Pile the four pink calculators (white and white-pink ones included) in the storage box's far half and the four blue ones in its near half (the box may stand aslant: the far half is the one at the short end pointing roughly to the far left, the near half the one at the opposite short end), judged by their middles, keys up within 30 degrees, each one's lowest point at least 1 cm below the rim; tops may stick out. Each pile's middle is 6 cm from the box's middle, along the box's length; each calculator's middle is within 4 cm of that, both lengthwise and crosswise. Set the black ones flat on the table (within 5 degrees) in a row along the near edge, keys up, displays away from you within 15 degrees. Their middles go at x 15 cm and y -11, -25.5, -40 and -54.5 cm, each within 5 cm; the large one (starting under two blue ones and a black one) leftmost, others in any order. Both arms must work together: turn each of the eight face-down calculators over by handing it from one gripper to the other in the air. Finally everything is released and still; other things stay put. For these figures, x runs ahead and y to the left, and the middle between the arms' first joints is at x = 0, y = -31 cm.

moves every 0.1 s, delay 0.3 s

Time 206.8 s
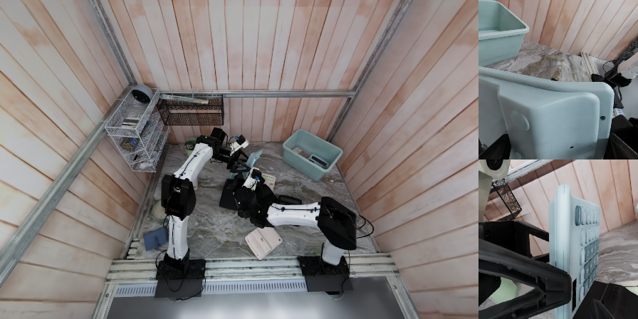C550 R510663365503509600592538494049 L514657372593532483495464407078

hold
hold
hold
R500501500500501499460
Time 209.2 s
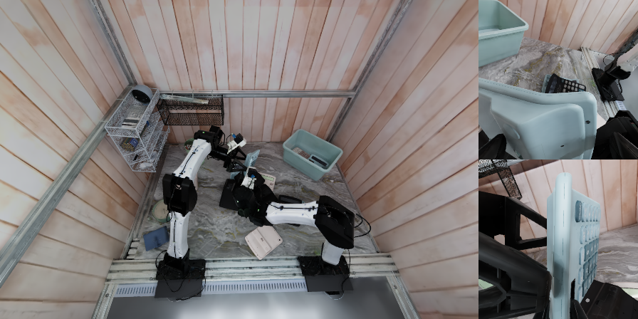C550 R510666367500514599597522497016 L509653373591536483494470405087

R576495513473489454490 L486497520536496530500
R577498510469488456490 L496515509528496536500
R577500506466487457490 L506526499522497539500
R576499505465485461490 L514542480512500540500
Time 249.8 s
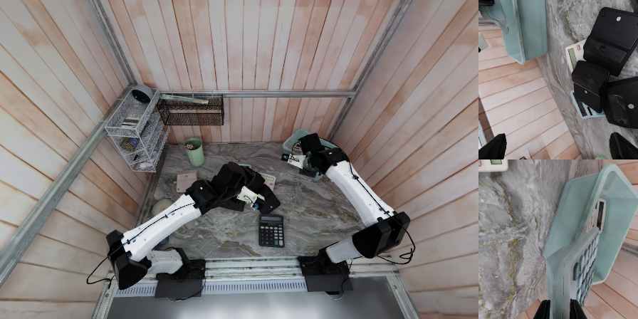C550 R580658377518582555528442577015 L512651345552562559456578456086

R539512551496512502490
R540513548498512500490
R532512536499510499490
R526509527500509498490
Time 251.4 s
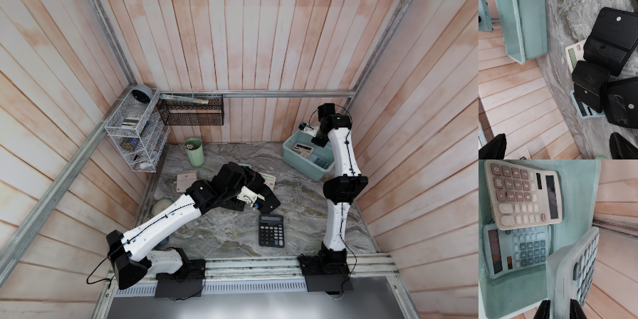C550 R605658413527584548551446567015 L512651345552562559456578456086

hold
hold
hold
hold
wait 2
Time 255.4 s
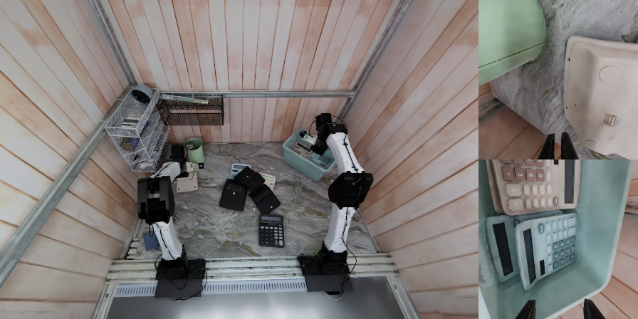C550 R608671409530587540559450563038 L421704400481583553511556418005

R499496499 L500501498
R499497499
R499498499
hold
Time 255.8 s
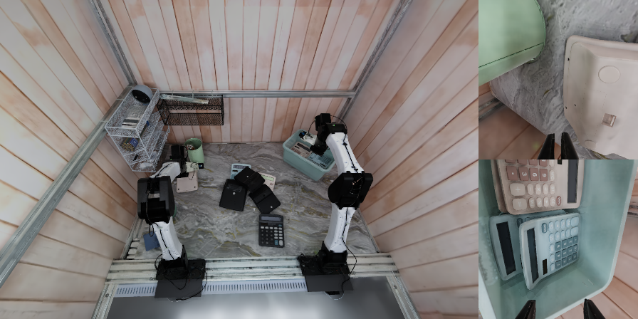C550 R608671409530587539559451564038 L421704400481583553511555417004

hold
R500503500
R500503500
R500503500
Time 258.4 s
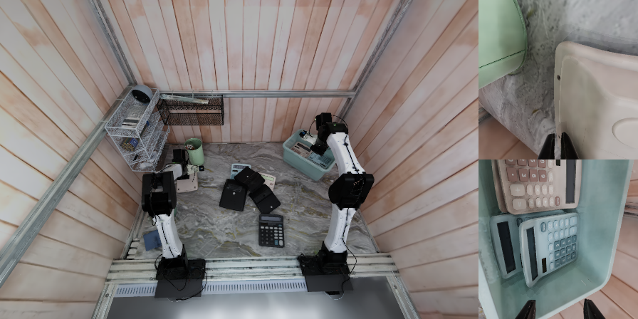C550 R608670408530587540559450564038 L419715403480582553511556418004

L520499465
L521501464499499498500
L520501463
L520502462
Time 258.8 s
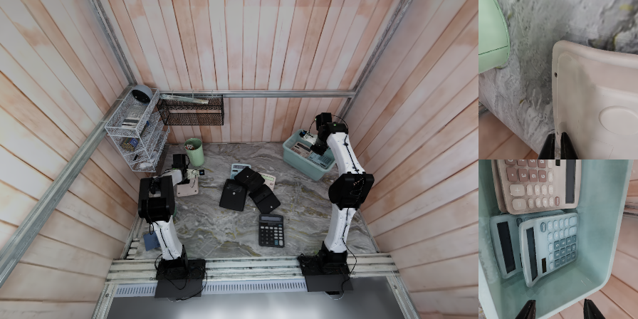C550 R608670408530587540559450563038 L422714395480582554511557419004

L519503461
L519505460497499499500
L519506462497499499500
L518507462496500499500
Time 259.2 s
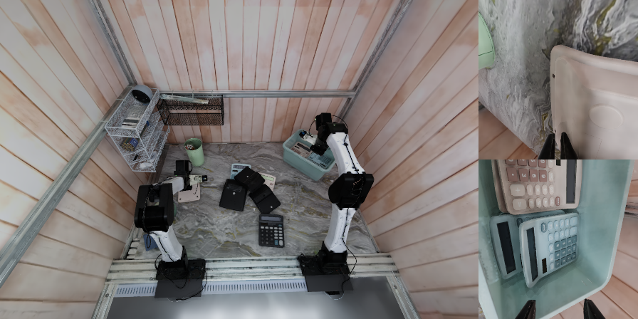C550 R608670409530587540559450564038 L427713385480581555512558419004

L515506465494500498500
L512504468492501498500
L510500471487501497500
L509495471483501496500
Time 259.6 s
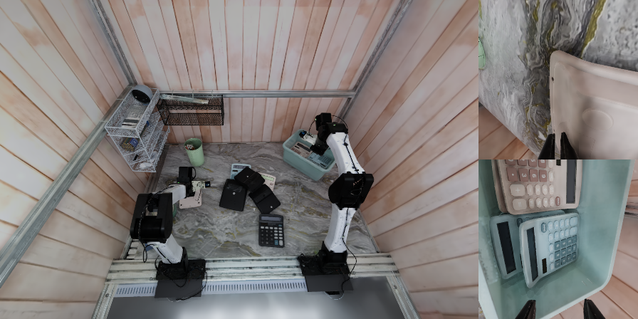C550 R608670409530587540559450564038 L432713376480581555511558419004

L511488471477501494514
L513482472473502492514
L513479473467503491528
L512483470461504491521
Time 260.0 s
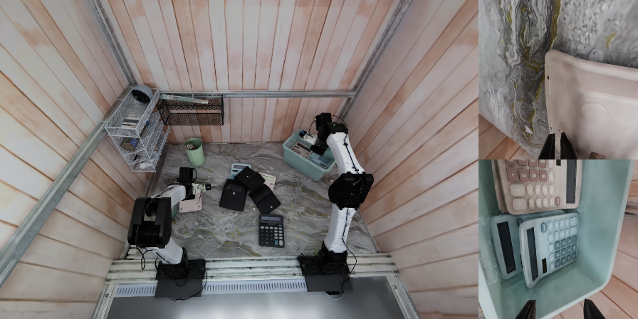C550 R608670409530587540559450564038 L433712371481586547511549414007

L511492468455505491531
L507496464452505490520
L506501468454502489530
L506504472456500488521
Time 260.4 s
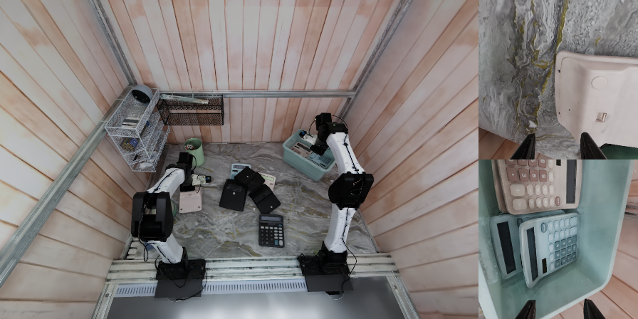C550 R608670409530587540559450564038 L436702372488596526511527404042

L506506478465499490521
L507507482473498492511
L507503481482499494506
L506499483488499495500
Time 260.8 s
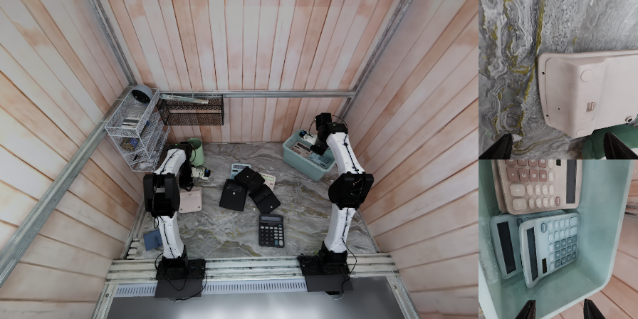C550 R608670409530587540559450564038 L436703374496600492511492401079

L505497484491499496500
L505498486492499496500
L505499487493500497500
L505501487493500497500
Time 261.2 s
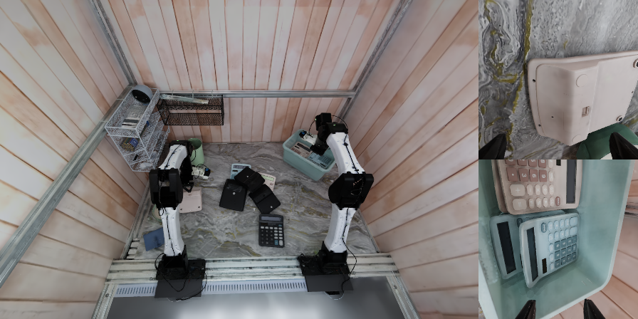C550 R608670409530587540559450564038 L436705373500598479511479403086

L505501488493500497500
L504501490494500497500
L503501493496500498500
L502499496
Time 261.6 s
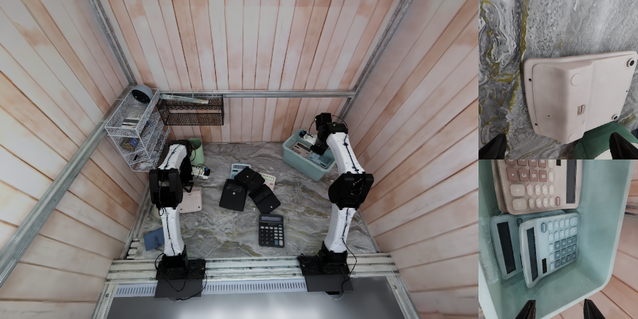C550 R608670409530587540559450564038 L436704372501597477511477403086

L500498499
hold
hold
hold
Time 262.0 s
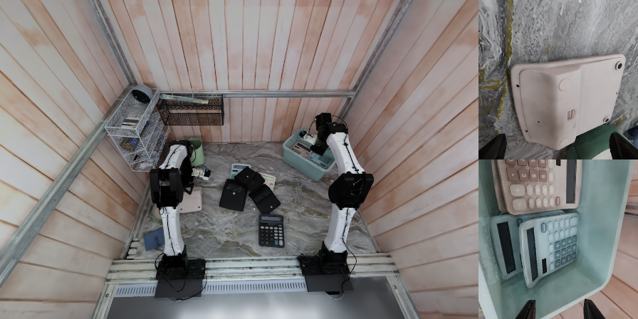C550 R608670409530587540559450564038 L437705370503596472511472405086

hold
L496505505502500500500
L493510508504501500500
L490515509504500500500
L488521508503499500500
L490522505
L492522503
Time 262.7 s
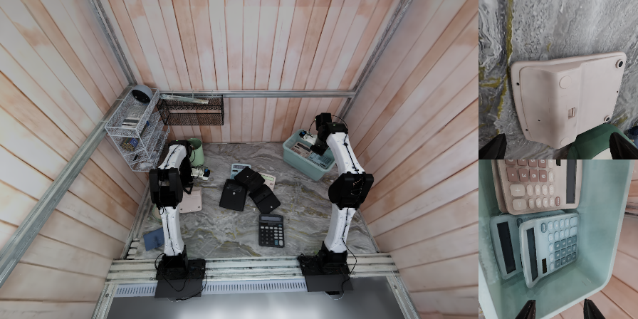C550 R608670409530587540559450564038 L436705370503596473511473404086

L496521501
L499519500
L500518500
L500517501
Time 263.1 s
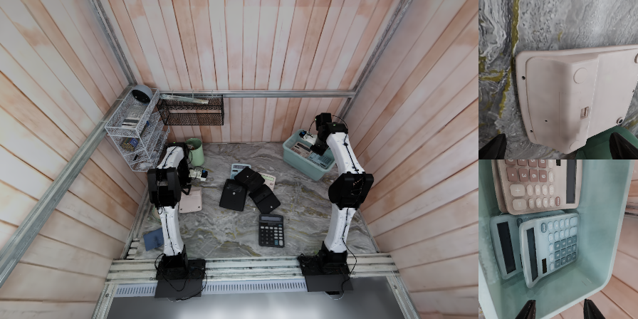C550 R608670409530587540559450564038 L433709371504597474512474404086

L500516501
L500516500
L500515500
L500514500501500500500
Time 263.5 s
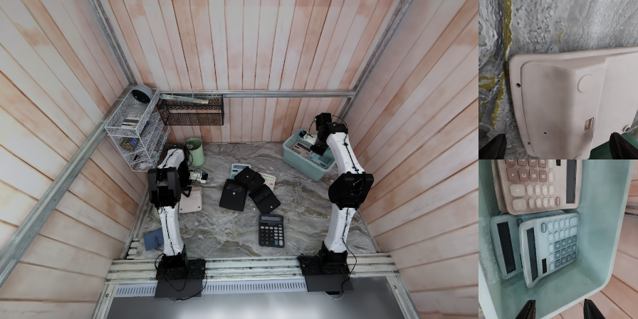C550 R608670409530587540559450564038 L433713370504596474512474404086

L500511500
L500510499500500500500
L500508499
L500507499
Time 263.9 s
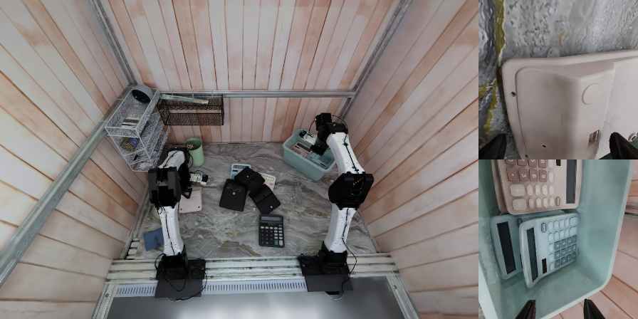C550 R608670409530587540559450564038 L433716369504596474512473404086

L500507499
L500507499
L500507500
L500506500
L500505500
L500504500
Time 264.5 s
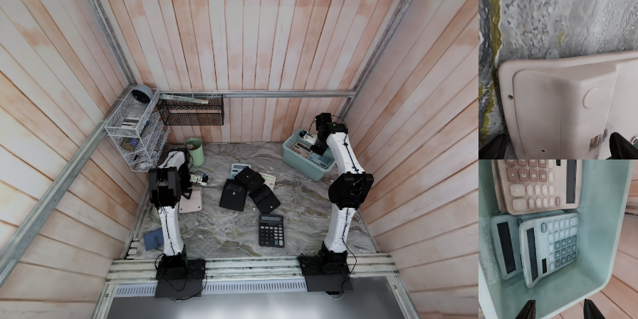C550 R608670409530587540559450564038 L433717369504596474512473404086

L500503500
hold
hold
hold
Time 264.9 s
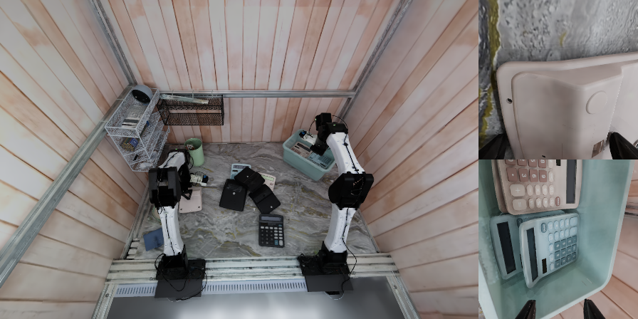C550 R608670409530587540559450564038 L433718369504596474512474404086

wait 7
R490503495498499507500 L500502500500500500469
R480505490496498514500 L500502500500500500469
R470504485494498521509 L500499502500500500478
R464502481493498525509 L500499503501500500478
R460498480492499528509 L501496500500499500478
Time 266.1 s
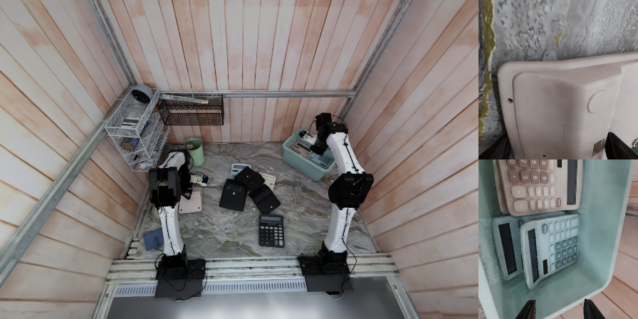C550 R606671409527588540560452564038 L433718368504596473512473405078

R458499478491499529500 L502492498499499500490
R456496478490500530500 L506480496498498500490
R455497477489500530500 L510469494497497501490
R454494477489501530500 L519455500502497502490
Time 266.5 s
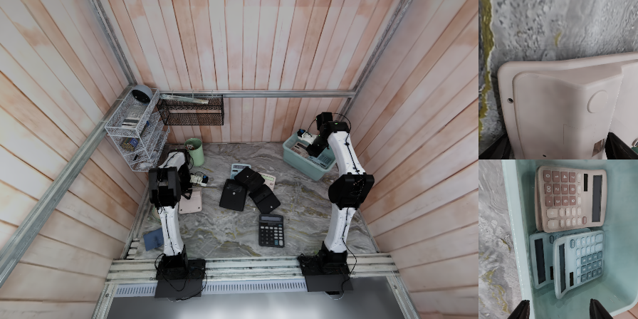C550 R597670405506593537568469567049 L433718368504596473512472405078

R453493477488501530500 L526444505506497502490
R451490477488501530500 L541437509514500503490
R451487478488501531500 L551429513521501503490
R451486478487501531500 L561424512527503502490
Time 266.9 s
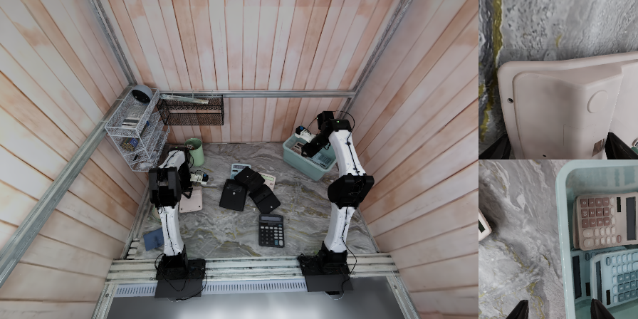C550 R585668401481593532574492567050 L435715369504596473514472405078

R452483479486501530500 L566425513530503500490
R453480480486501530500 L568431512531504498490
R453479480485501530500 L567436511531504496490
R454479478484500530500 L566438511531503494490
